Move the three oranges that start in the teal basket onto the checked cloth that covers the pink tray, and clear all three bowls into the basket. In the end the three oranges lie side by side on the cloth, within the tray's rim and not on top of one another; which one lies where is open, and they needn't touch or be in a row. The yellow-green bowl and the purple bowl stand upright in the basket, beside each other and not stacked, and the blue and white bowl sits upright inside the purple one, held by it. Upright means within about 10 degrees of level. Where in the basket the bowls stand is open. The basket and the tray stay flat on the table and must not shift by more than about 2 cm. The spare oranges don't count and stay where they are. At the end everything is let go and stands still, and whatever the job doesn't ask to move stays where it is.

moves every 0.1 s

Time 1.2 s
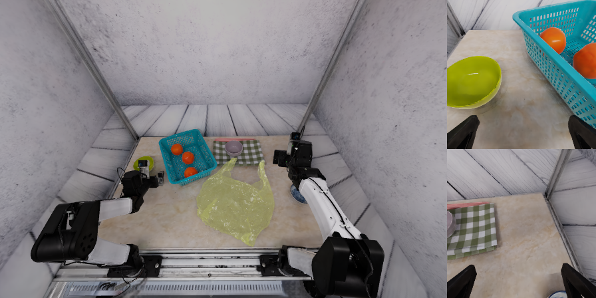C549 R574647366517555582599494484095 L403682363498545589600501502094

L494481492502500500500
L488463484505500501500
L491459482497499498500
L495468482486499495500
L516476489473498491500
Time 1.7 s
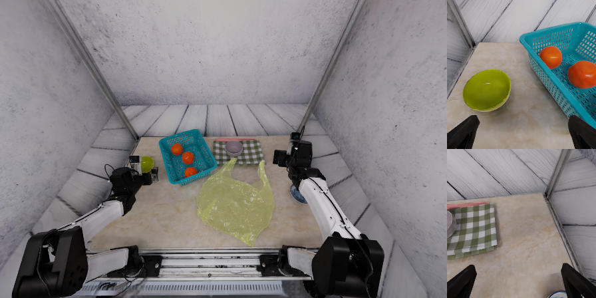C549 R574647366517555582599494484095 L401667360497544590600500504094

L531475492466496488500
L552480493461494487500
L563489492458491487500
L567513493453488488500
L566526491451486490500
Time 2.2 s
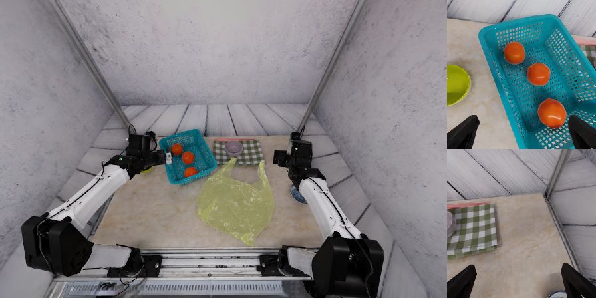C549 R574647366517555582599494484095 L428652368508573567599485505094

L557536489454485492500
L550538488457485492500
L535549484461486492500
L527555483464488490500
L516555481469490491500
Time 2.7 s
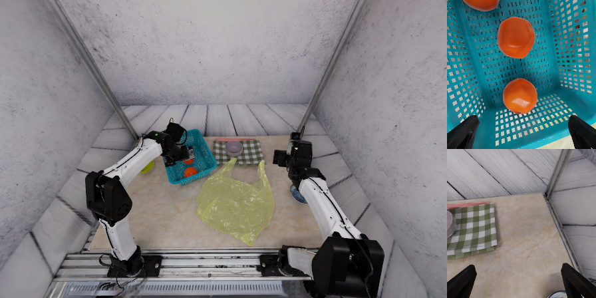C549 R574647366517555582599494484095 L447666370511594533595481523094

L511547484475492491500
L507526488484495494500
L503509493491496496500
L499499496496497497500
L498498497497497498500
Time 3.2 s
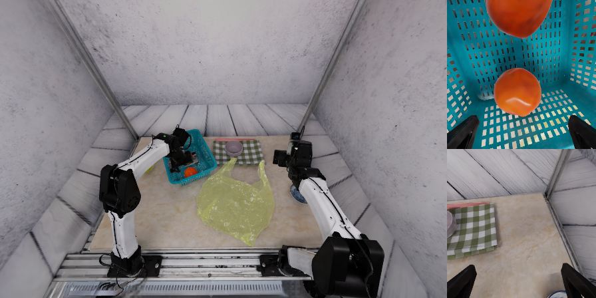C549 R574647366517555582599494484095 L451678367516598515593480531094

L496500497497498499500
L496500497497498500500
L496500497497498500500
L497500498
L499501498
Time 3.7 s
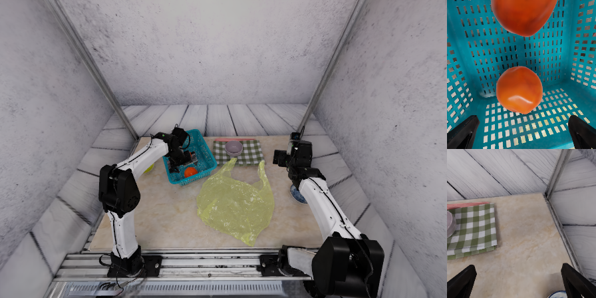C549 R574647366517555582599494484095 L450677366517598514592480533094

L500502499
L500502499
L500502500
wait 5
L502514501
L504527502
L506542503
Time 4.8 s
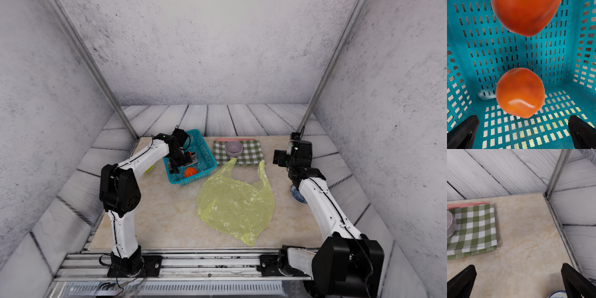C549 R574647366517555582599494484095 L450681366517598513592480534094

L508551503
L510543505
L509531506503500500500
L508515507504500499500
L507506504504501500500
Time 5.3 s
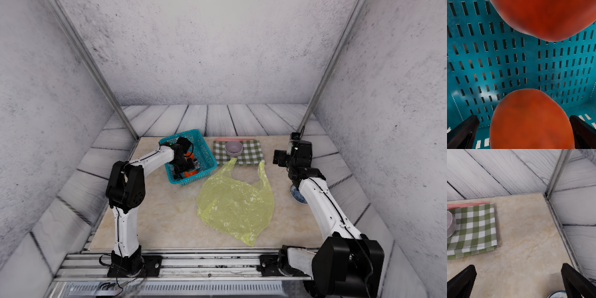C549 R574647366517555582599494484095 L450694368516598512592481535094

L506504501
L505504498
L504504497
L504505496
L503504496
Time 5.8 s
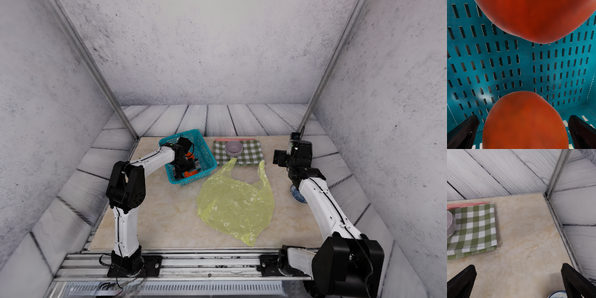C549 R574647366517555582599494484095 L452695368517598513592480534094

L502502498
hold
L499499501
L498499501
hold
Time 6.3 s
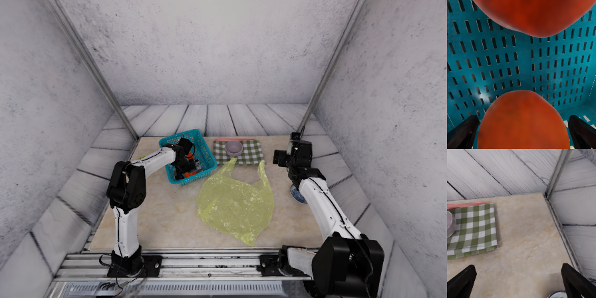C549 R574647366517555582599494484095 L452695367517598513592480534094

hold
hold
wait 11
L500498500500500499460
L500499500500500499460
L501499500500500499474
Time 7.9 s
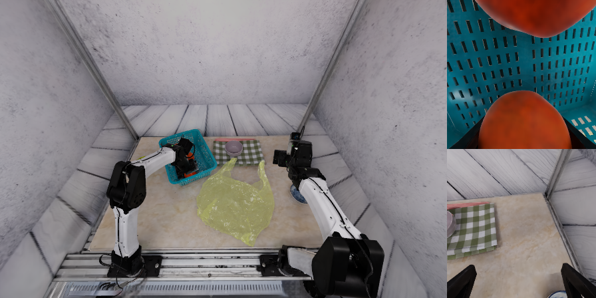C549 R574647366517555582599494484095 L452695367516598513592480534066

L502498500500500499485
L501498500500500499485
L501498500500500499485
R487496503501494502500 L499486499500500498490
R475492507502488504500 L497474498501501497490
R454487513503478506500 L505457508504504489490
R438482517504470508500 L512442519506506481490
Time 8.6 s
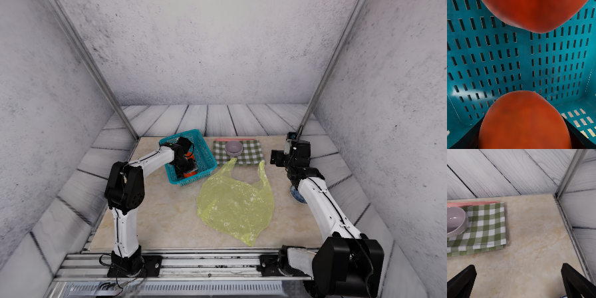C549 R567646368506555583600498495095 L452691367520597512591477533066

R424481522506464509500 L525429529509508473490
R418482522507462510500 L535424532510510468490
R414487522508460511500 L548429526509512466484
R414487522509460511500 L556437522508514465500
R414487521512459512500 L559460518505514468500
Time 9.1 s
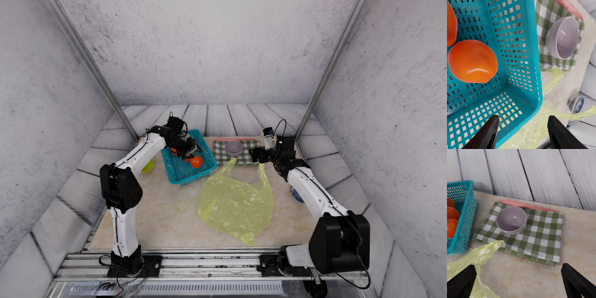C549 R538647375461552576591511539095 L466661380556579524578440517051

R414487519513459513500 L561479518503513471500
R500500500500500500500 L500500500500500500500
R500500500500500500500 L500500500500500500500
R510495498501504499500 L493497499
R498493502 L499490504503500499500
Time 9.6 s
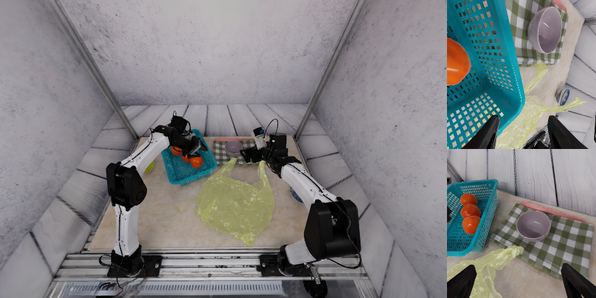C549 R529649376449549570585514551095 L472661380564575519573434516051

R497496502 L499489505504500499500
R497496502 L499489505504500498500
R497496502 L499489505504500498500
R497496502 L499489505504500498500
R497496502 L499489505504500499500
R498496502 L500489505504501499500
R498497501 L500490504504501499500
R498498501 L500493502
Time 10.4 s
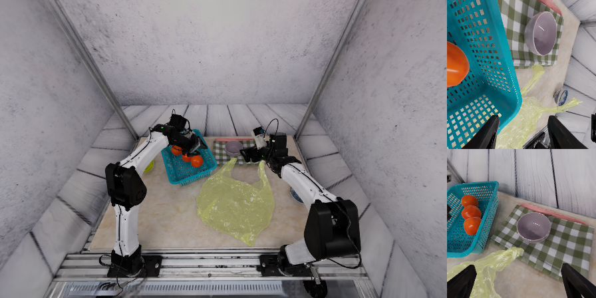C549 R529649377449548571584514552095 L471659381564574521573433515051

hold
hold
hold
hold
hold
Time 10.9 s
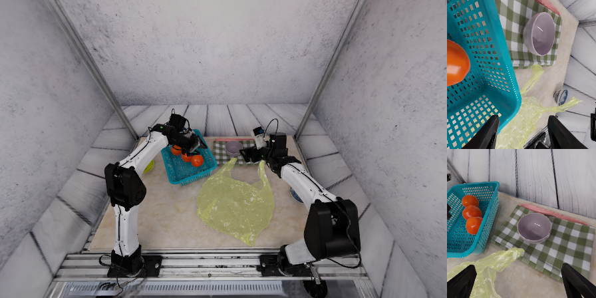C549 R529648377448548571584514552095 L471658381564573522573433513051

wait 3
R487498504500501497500 L486489495505501503500
R475497507499502495500 L471476490511502506500
R456500510499504491500 L449474484517504512500
R449506511498507489500 L433477483521504517500
R444516510497510487500 L423488482522506522500
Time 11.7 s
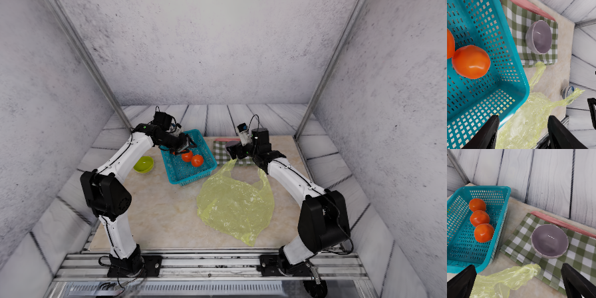C549 R509646380448549570583508555095 L456648375559574532578437500051

R445523511497513486500 L420499484522507526500
R447527510497515485500 L420505486522508528500
R449528511498516485500 L420505486521509529500
R451528511499517485500 L420503487522510529500
R452529511499517485500 L420501487522510529500
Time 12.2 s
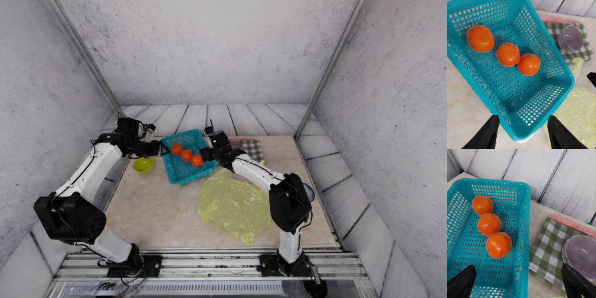C549 R481653382459556572586497551095 L427646368542577548591462483051

R455534510499516485500 L424503488520511528500
R457540510499516485500 L429503490518511526500
R467548509498516485500 L443505495514510522500
R475553509498515485500 L455507496511509518500
R493551507497514486500 L477507500507508512500
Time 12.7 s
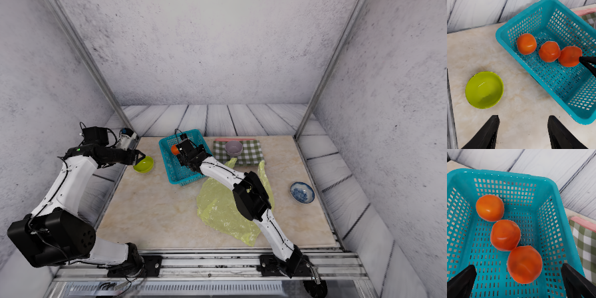C549 R453668385475559576590486541095 L398645363523574563595495470051

R505545507498512488500 L491506501504506507500
R515529505498510490500 L500504503502505503500
R516513504500508493500 L502504502500503501500
R515504504501506495500 L502505502
R514501504501505496500 L501505502
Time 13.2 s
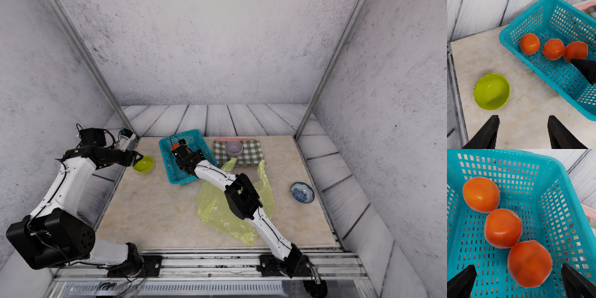C549 R452677386483562576591481536095 L396645363523573564594501466051

R513502504500505496500 L501505501
R513502504500504496500 L501505501
R511502503500504496500 L501505501
R508504501500502497500 L500505501
R505504500 L500505501
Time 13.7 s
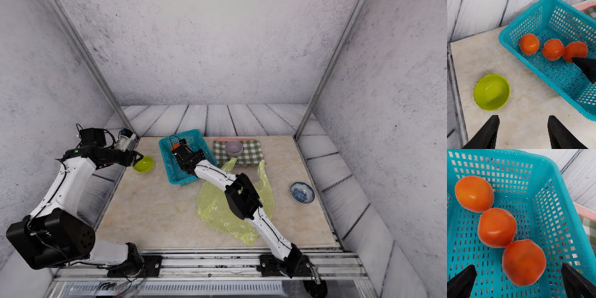C549 R454677386487562577592478533095 L397645363523573564594501465051

R503503501 L500505501
R502504500 L500504501
R502504500 L500503501
R502504500
R502504500
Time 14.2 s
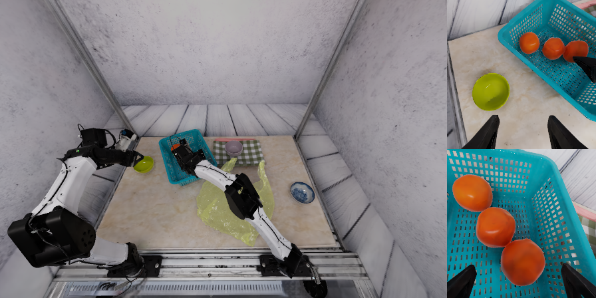C549 R455677386488562577592478533095 L396647363523574563594500465051

R501502500
hold
hold
R499499500
R499498500
R498498500
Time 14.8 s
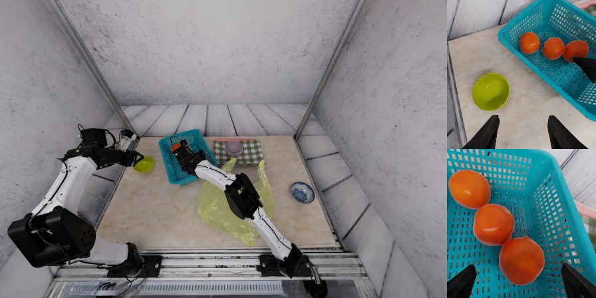C549 R455678386488563577592477533095 L396647363523574563594500465051

R498497500
R498497500
R498497500
R498497500
R499497500
R501510505497502500500
R503522510493504499500
R504535515492504499500
R509551515491504498500
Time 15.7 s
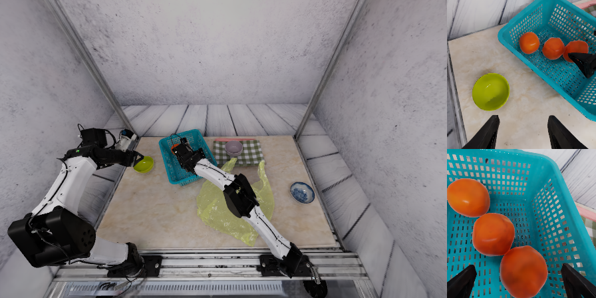C549 R454680391489563577593479531095 L396647363523574563594500465051

R512553508491503496500
R508543505493502497500
R502523501496501499500
R498507500
R498501500
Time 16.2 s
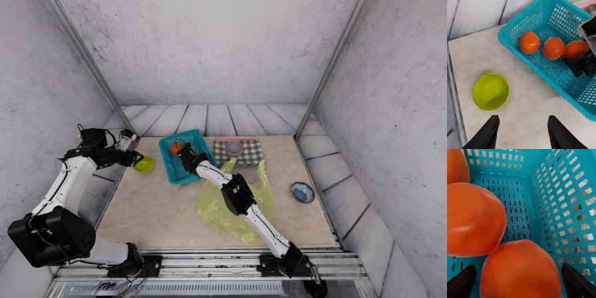C549 R457693393493568573593477530095 L396647363523574563594500465051

R498501500
R498502499
R499503499
R499505499
R500508498
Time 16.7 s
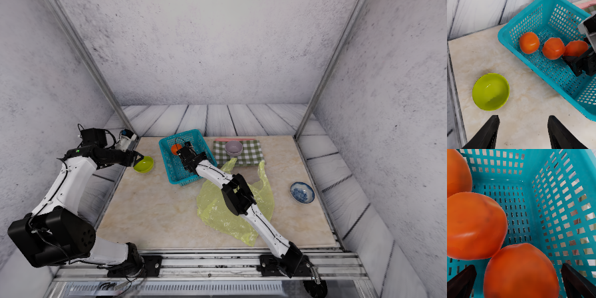C549 R457692393492568573593479530095 L396647363523574563594500465051

R501508498
R501506498
R500502499
hold
hold
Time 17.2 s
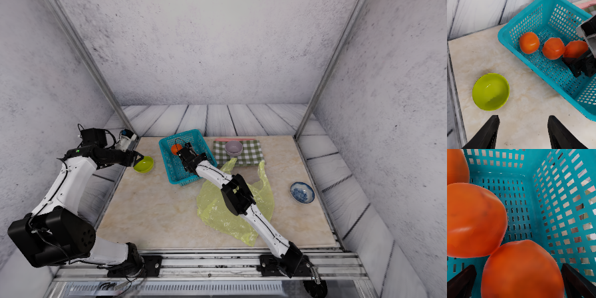C549 R457694392493569572593479530095 L396647363523574563594500465051

hold
hold
hold
hold
hold
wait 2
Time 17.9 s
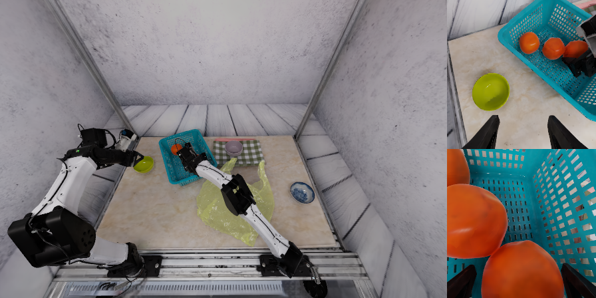C549 R457693393493569572593479530095 L396647363523574563594500465051

R500500500500500500460
R500500500500500500460
R500499500500500500473
R500500499500500500483
R500500500500500500483
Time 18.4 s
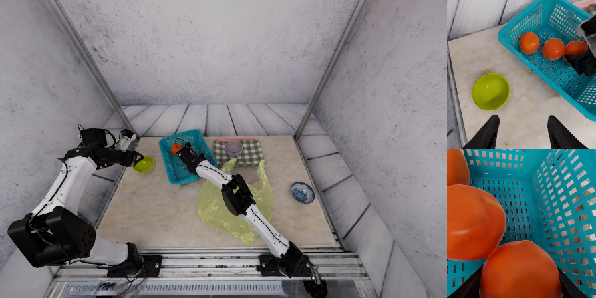C549 R457693393493569572593479530068 L396647363523574563594500465051

R501500500500500500483
R499473496502500502490
R496446491503499504490
R501425486503498506490
R504402484504497508490
R512386486506496510490
R521385489506496510490
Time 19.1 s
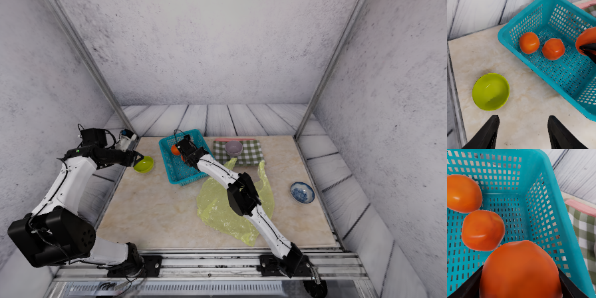C549 R459671389487567573593483532068 L396647363523574563594500465051

R538407495503496507490
R550429502500496504490
R568460514497497501490
R576477521497497500490
R577492523497496500490
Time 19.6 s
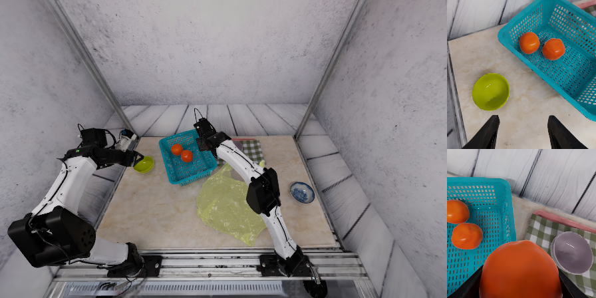C549 R482653394484569571594489532068 L396647363523574563594500465051

R572493526499495502490
R567490528502494504490
R565487529504494505490
R564486529505494506490
R564486530506493506490
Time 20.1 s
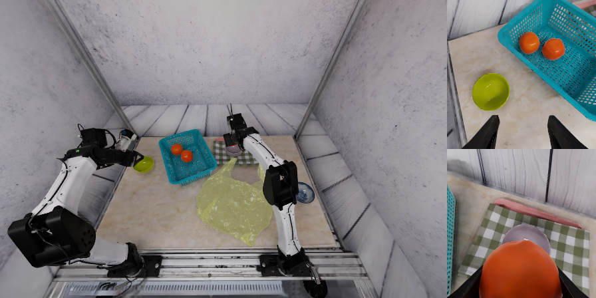C549 R514661407484573566595493531068 L396647363523574563594500465051

R561492530507493505490
R559502531506493504490
R551522531504493504490
R544541533502493504490
R530556532501493504490
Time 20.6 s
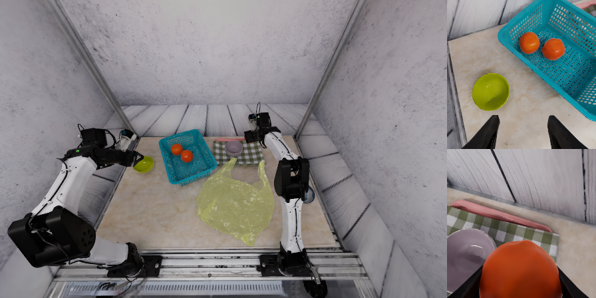C549 R541670419480572566595498530068 L396647363523574563594500465051

R518559531503493503490
R505546527505493503490
R496532526507494503490
R492513523509495503490
R494502520509496502490
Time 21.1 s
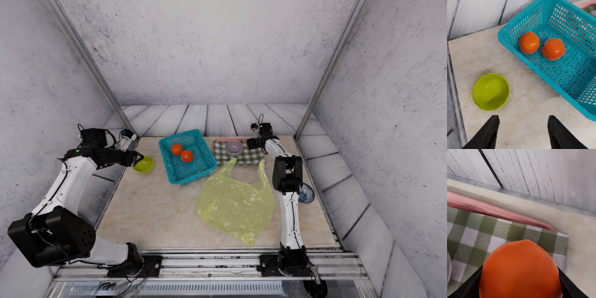C549 R545691426476572565594501533068 L396647363523574563594500465051

R495503511505497501490
R497503506503497500490
R498503503502498500490
R498503502
R498503502
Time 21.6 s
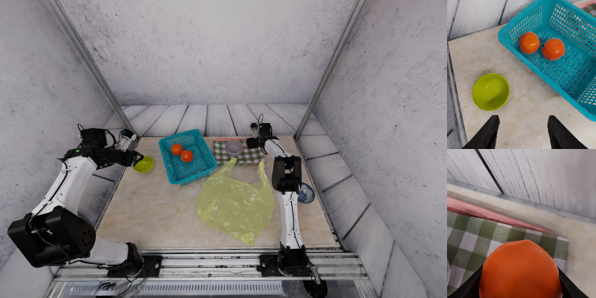C549 R545691428475570567594501534068 L396647363523574563594500465051

R498503502
R498503501
R499503500
R499503499
R499503499
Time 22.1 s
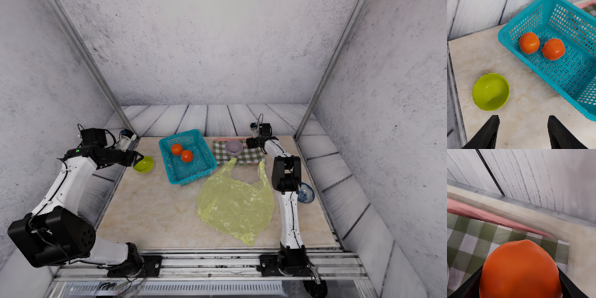C549 R544691429475569568594500535068 L396647363523574563594500465051

R500503498
R500503498
R500503498
R500502498
R500502498
R500502498
R500502498
R500502498
R500502498
R500502498
R500502498
R500502498
R500502498
R500502498
R500502498
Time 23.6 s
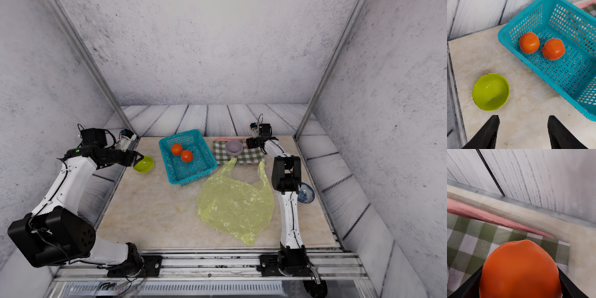C549 R544691429474569568594500535068 L396647363523574563594500465051

R500501498499500500527
R500501498499500500527
R500501499499500500521
R500494504
R500490507504500500500
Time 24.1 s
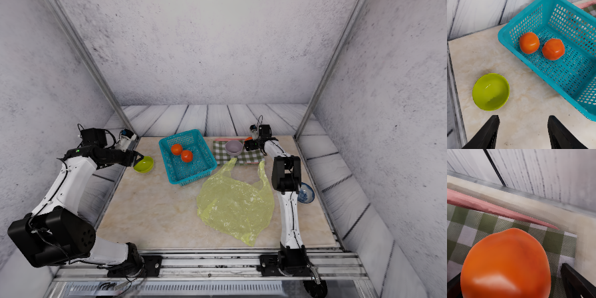C549 R544694427474572564594502535094 L396647363523574563594500465051

R500490507504500500500
R501465504506500500500
R503441500508500500500
R503423493509499500500
R503405488510499499500
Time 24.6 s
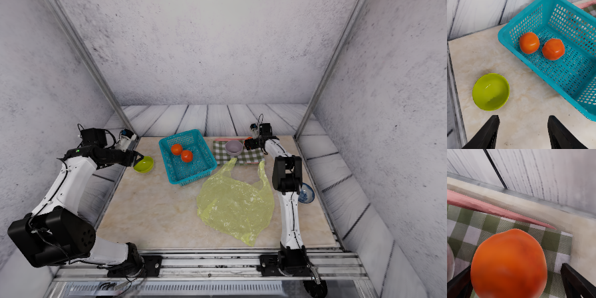C549 R544688426474571565593501535094 L396647363523574563594500465051

R493401484510498500500
R483411481509497500500
R463437477505497500500
R443458474503496501500
R427474471501497501500
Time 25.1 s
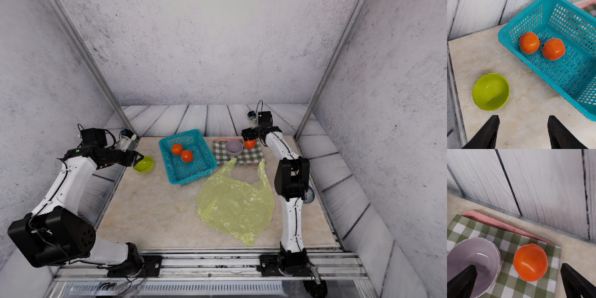C549 R533663420471565570592498540094 L396647363523574563594500465051

R423481470501498502500
R427478474503500503500
R431472478506502503500
R433466482508503504500
R433462482509504505500
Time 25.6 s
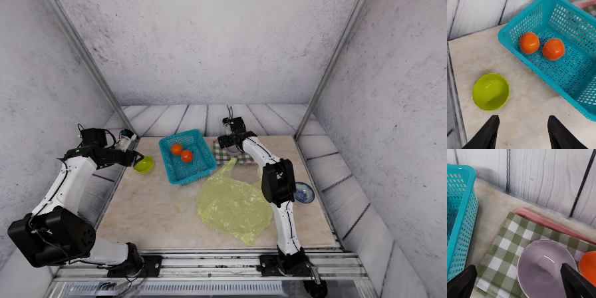C549 R499666408465568565588501547094 L396647363523574563594500465051

R431462483510504505500
R430462486510504506500
R429469489510503507500
R430486490507503507500
R433511491504503506500
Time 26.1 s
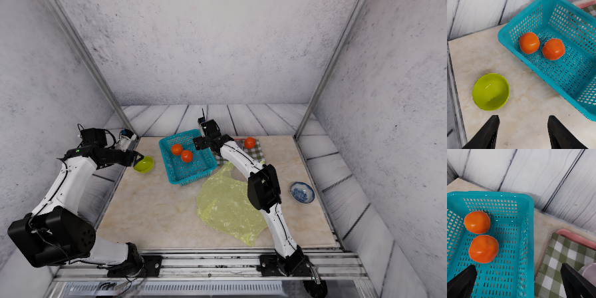C549 R467657400458559569586502551094 L396647363523574563594500465051

R435525492503503506500
R445534495503502507500
R454535499504502509500
R470527506505503510500
R480520510506503511500
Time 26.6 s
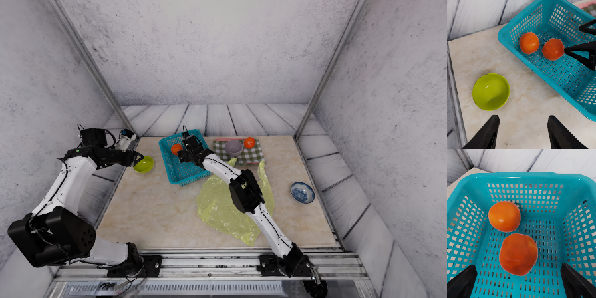C549 R446676394453558566584507554094 L396647363523574563594500465051

R491507511505503509500
R496498509505503506500
R498492507504503505500
R500491506504502504500
R500493505503502503500
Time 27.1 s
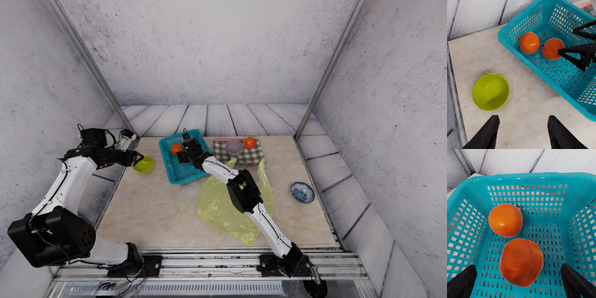C549 R444678396451554568584510553094 L396647363523574563594500465051

R501495504502502502500
R502495503502502502500
R502496503
R502497502
R502494502
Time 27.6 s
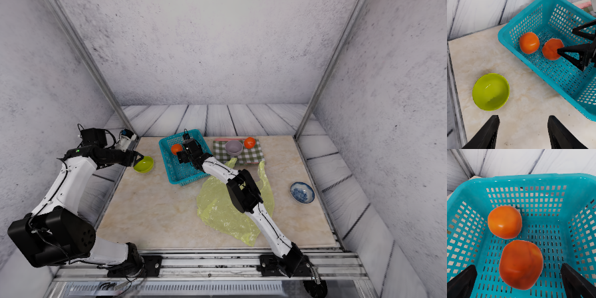C549 R444678397451552570585511552094 L396647363523574563594500465051

R502494502
R501495501
R501495501
R501496500
R501496500
R501496500
R501496500
R501496500
R500496500
R500495500
R499495500
R499495500
R499495500
R499495500
R499495500
R496507504
R492520507501500499500
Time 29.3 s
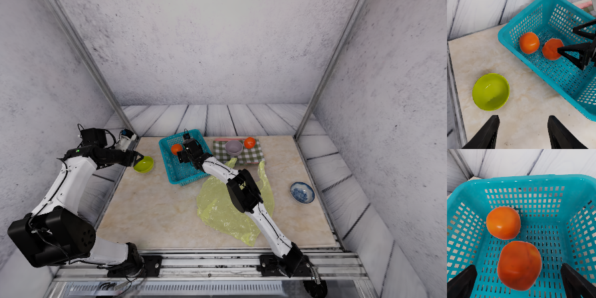C549 R444677397451551571585511551094 L396647363523574563594500465051

R488534512
R486555514
R489570510497500495500
R493573505495500494500
R496554501496500494500
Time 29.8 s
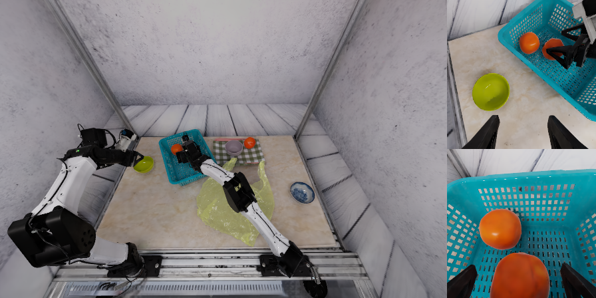C549 R440686402451549572585511551094 L396647363523574563594500465051

R497534500497500496500
R498523499498500497500
R498524498498499497500
R499532496497499496500
R499533496496499496500
